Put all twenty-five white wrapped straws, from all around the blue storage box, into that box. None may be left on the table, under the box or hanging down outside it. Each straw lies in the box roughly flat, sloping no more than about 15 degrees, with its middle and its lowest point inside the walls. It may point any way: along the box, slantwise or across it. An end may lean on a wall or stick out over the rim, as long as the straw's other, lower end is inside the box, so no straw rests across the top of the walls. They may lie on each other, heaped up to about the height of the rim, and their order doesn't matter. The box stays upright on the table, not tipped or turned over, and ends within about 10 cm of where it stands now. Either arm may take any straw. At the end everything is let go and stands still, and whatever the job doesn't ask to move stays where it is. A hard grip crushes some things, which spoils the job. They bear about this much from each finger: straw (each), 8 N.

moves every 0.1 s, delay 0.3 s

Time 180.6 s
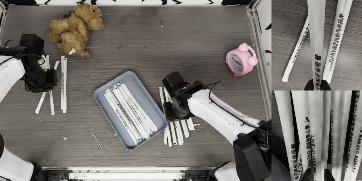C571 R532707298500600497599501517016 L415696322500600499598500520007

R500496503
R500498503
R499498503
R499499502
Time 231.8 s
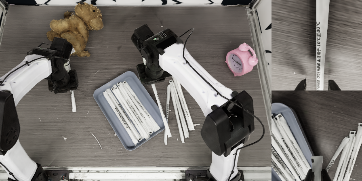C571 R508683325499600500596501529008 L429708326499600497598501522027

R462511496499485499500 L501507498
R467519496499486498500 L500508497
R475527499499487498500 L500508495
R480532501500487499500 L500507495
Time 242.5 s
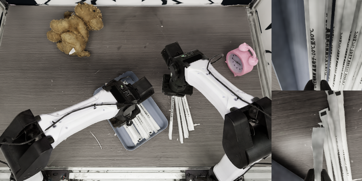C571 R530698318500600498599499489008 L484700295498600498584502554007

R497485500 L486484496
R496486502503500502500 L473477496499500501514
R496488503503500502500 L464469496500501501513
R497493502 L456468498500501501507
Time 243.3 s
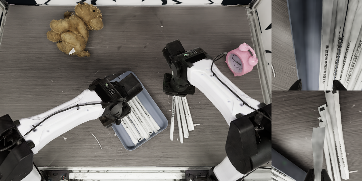C571 R531693317500600498599500489008 L476695296501600500582500557039

L465483497
L466484496500503501500
L464487495499504502500
L455486494499504502500
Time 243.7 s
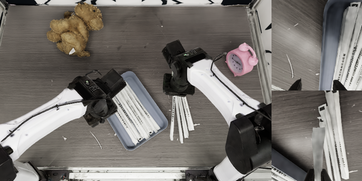C571 R531693317500600498599500489008 L464691296500600499582500558040

L465487496499503501500
L466487495500504501500
L464489495499505502500
L456489493499504502500
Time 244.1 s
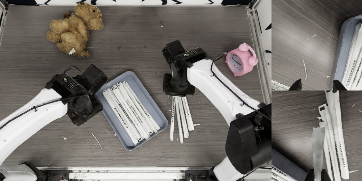C571 R530693317500600498599500489008 L453688296500600499581500558040

L465490495499503502500
L466491494499505502500
L463492494499505502500
L458492494499505502500
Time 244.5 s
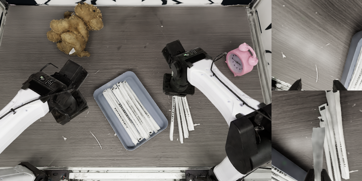C571 R530693317500600498599500489008 L442685296501600500581500559040

L466492494499504501500
L473495494499506501500
L477499494499506501500
L477500494499505501500
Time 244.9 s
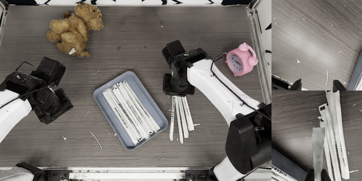C571 R530693317500600498599500489008 L431683297501600499581500559040

L481499495500504501500
L486498496500504501500
L488498496500504501500
L489498497500503501500
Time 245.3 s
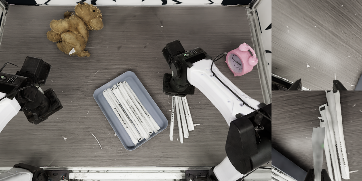C571 R530693317500600498599500489008 L423683296501600498582500558040

L489498497
L489497497
L490497497
L492497497
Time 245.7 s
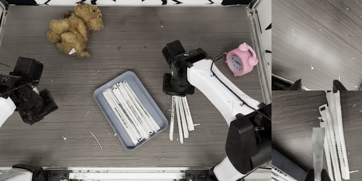C571 R530693317500600498599500489008 L420684296501600498583501556040

L495497497
L497497497
L498497498
L498497498
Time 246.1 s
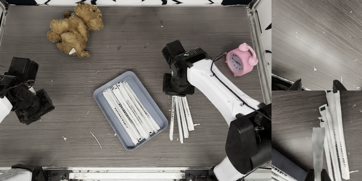C571 R530693317500600498599500489008 L418684296501600498583501556040

L498497498
L498498498
L498499498
L498500499
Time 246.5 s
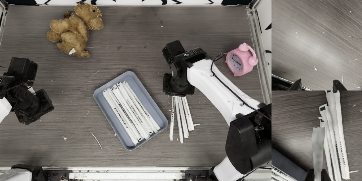C571 R530693317500600498599500489008 L418684296501600499583500555040

hold
hold
hold
hold
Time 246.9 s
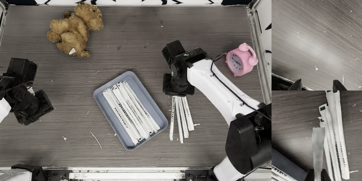C571 R530693317500600498599500489008 L417683295500600498584501555040

R496493500500497500500
R493485500500494500500
R479477499500488500500
R466470499500483500500
R458475498500480500500
R458483495499480499500
R462489493498481498500
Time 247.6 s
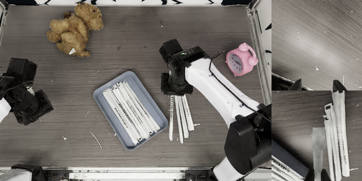C571 R525688318499600500600501497008 L417683295500600498584501555040

R462494493498481498500
R460497495499481498500
R460499496499481498500
R461506497499481499500
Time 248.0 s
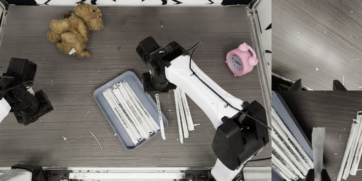C571 R511685317499600499599501515008 L417683295500600498584501555040

R463512498500481499500
R465516498500482499500
R468523500500482500500
R470528502501483501500
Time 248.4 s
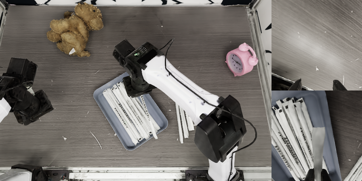C571 R496688315500600498593501536008 L417683295500600498584501555040

R476526504502485501500
R480527505502489502500
R484529505502493502500
R490524505502496502500
